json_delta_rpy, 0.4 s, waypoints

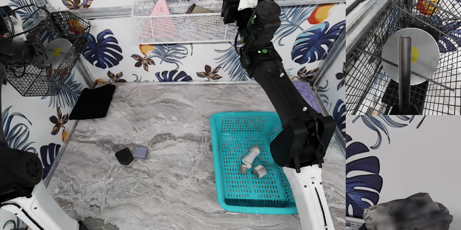R 671 -119 461, 87 24 43, 27 -96 1, 57. L 485 491 386, 78 31 -55, 37 -93 1, 9. Camera 0 -4 692, 61 12 -78, 8 -99 -9

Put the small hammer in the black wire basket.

{"right": {"position": {"x": 2.7, "y": 1.1, "z": -6.0}, "rotation": {"roll": -0.4, "pitch": 1.0, "yaw": 0.1}, "grip": 0.18}, "left": {"position": {"x": -0.2, "y": 0.4, "z": -2.2}, "rotation": {"roll": 0.1, "pitch": 0.2, "yaw": 0.4}, "grip": 0.00}}
